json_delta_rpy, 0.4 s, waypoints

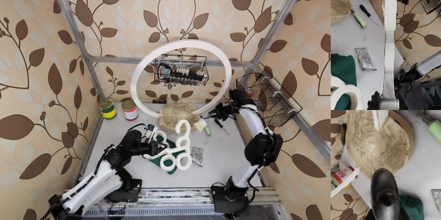R 411 -201 228, 31 54 -79, -56 -57 -61, 25. L 147 92 255, 35 -88 -34, -48 -47 74, 17. Camera -176 90 909, 66 1 -75, 7 -100 4

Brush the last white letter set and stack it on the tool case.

{"right": {"position": {"x": -130.8, "y": -46.7, "z": 15.0}, "rotation": {"roll": -3.7, "pitch": -17.0, "yaw": -15.4}, "grip": 0.23}, "left": {"position": {"x": 0.3, "y": -1.0, "z": 3.9}, "rotation": {"roll": -0.6, "pitch": -0.6, "yaw": 0.1}, "grip": 0.00}}
